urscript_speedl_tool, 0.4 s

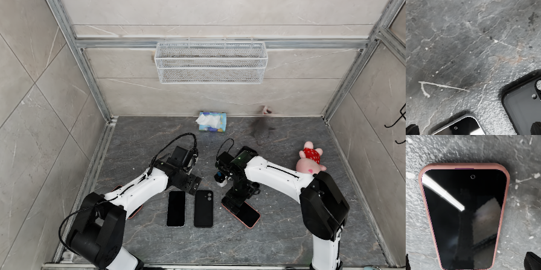R 140 839 357, 8 99 -8, 68 0 73, 91. L -68 815 433, 19 91 36, 88 0 -47, 90. Camera 899, 0 77 63, 100 0 0

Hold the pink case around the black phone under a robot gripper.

speedl(in_tool([0.007, -0.001, 0.039, -0.01, 0.00, 0.02]), a=5) # right
rq_move(1) # right
speedl(in_tool([0.000, 0.000, 0.000, 0.00, 0.00, 0.00]), a=5) # left
rq_move(0) # left
